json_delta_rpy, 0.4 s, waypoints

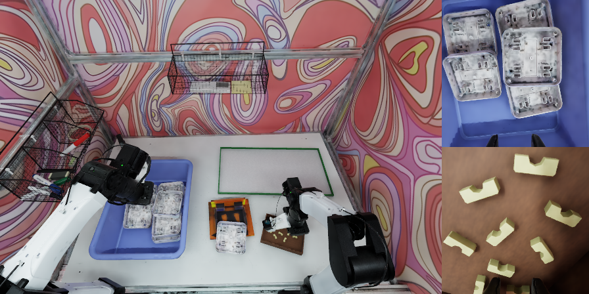R 235 -298 18, 0 -9 -100, 100 8 -1, 23. L 263 212 236, 34 -2 -94, -11 -99 -2, 25. Camera -100 -44 873, 66 1 -75, -1 -100 -3

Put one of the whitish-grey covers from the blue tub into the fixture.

{"right": {"position": {"x": 0.4, "y": 0.6, "z": -0.4}, "rotation": {"roll": 0.1, "pitch": -0.2, "yaw": 0.0}, "grip": 0.26}, "left": {"position": {"x": -34.0, "y": -103.0, "z": -34.0}, "rotation": {"roll": 2.6, "pitch": -3.6, "yaw": -33.2}, "grip": 0.28}}
